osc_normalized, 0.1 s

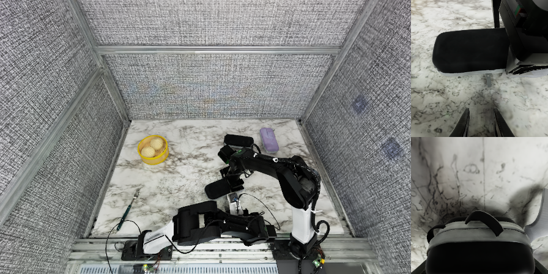R 278 -49 22, -6 15 -99, -92 -40 0, 82. L 159 -41 40, 76 26 -59, 31 -95 -2, 26. Camera -123 68 887, 64 0 -77, 0 -100 0

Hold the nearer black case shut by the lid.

[0.010, -0.005, 0.006, -0.004, -0.011, -0.001, -0.43, -0.002, 0.000, -0.002, 0.000, 0.000, 0.000, 0.45]
